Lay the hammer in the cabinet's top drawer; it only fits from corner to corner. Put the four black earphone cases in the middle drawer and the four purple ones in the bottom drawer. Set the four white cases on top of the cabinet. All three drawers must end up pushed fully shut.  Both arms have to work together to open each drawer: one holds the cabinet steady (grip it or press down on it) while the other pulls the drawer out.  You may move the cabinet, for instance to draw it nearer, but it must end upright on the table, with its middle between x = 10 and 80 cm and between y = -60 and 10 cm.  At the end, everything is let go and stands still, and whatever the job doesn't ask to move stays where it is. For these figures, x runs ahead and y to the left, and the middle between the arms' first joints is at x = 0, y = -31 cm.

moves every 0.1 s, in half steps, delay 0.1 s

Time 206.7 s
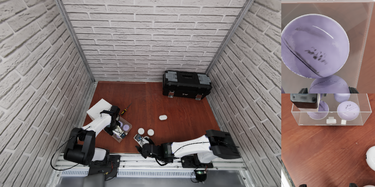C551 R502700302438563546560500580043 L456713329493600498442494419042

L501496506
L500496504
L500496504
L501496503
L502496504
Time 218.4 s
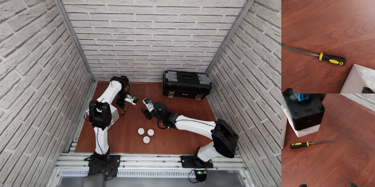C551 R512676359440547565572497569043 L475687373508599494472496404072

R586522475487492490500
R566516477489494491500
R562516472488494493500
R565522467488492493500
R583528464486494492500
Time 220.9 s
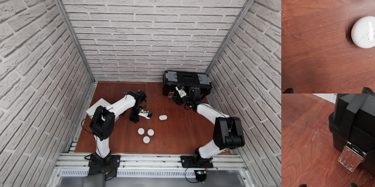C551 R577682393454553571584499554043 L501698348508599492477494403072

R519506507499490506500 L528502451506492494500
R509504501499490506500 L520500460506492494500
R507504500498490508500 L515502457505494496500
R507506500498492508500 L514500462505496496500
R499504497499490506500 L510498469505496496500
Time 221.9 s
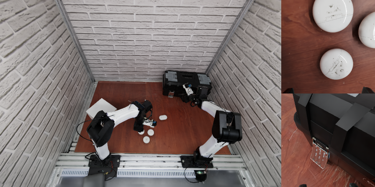C551 R590683399456550574585499552043 L507702334509599493481494402072

R487506490494492506500 L504494482
R481502488494490506500 L501492487
R477502488494490506500 L499490490
R476504485494490506500 L498490492
R476510483492492505500 L496490491
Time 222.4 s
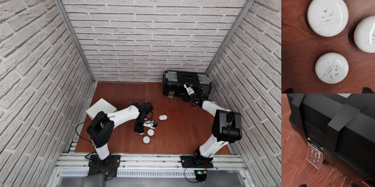C551 R592683400456550575585499552043 L508703333510599493482495402072

R476510483492492505500 L496490491
R477510484492492505500 L497492493
R485510486492494505500 L499496497
R488508488495496504500
R493506493 L498504499
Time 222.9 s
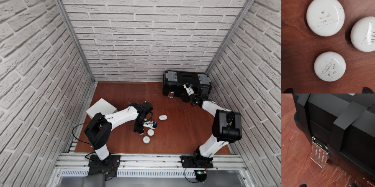C551 R591683399453550572584502554043 L508701331512599494482497402072

R494504494
R496504495
R496504495
R498504496
hold
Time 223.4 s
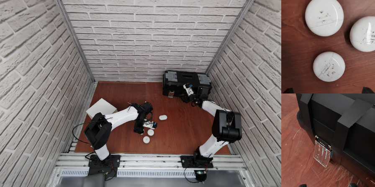C551 R590684399452551571584503555043 L508701331511599494482496402072

hold
R502496501
R502496501
R502496501
R502496501
R502496501
R502496501
R502496501 L501522498
R502496501 L504540498
R499496502 L506544499
R502496501 L508544502
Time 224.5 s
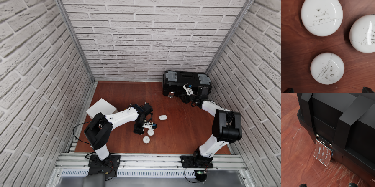C551 R590685398452551571584503555043 L507704330510599494482496402072

R502496501 L510538506
R499496502 L510534506
L509530505
R502496501 L509526505
L508526502
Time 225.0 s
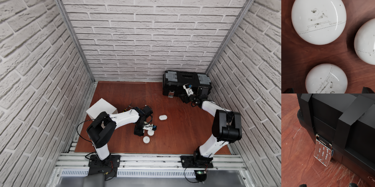C551 R590685398452551571584503555043 L508710330510599494482496402072

L506524501
L504526500
L503522502
L502516504
L503510502
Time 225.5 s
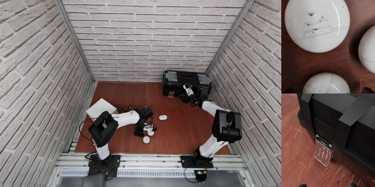C551 R590684398452551571584503555043 L508714330511599495482497402072

L502508501
L500508500
L500508500
L500506500
L500504500
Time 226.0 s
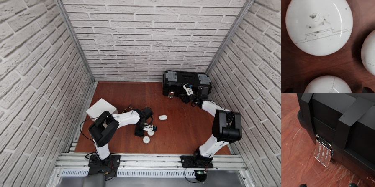C551 R590684398452551571584503555043 L509715330511599495482497402072

hold
hold
hold
L500500500498500499460
L500500500498500499460
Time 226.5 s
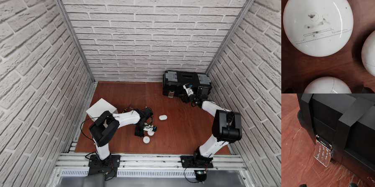C551 R590684398452551571584503555043 L509715330511599494482496402072

L500500500500500500460
L500500500500500500460
L500498500500500500460
L500500500500500500460
L489464507
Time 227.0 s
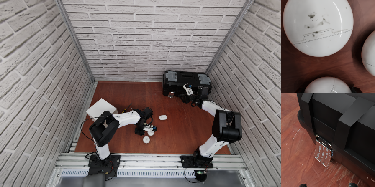C551 R590684398452551571584503555043 L509715330511599494482496402050

L480430513
L471388520
L464356525
L457342520503504495490
L448346508
L435366510494500501490
